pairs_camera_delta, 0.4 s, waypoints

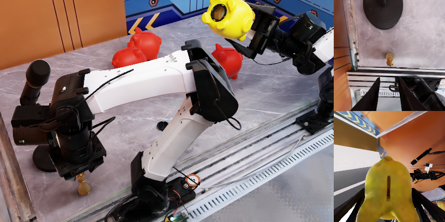R 183 -226 869, -87 -27 -41, -40 88 27, 94. L -192 137 763, -11 61 78, 83 -38 41, 39. Camera 712, 0 -75 -66

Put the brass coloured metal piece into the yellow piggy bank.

R: position x=+0 y=+0 z=+0 rotation rx=+0.0 ry=+0.0 rz=-0.1 grip=-41 | L: position x=-11 y=+0 z=+11 rotation rx=+2.7 ry=-1.4 rz=+1.0 grip=+1
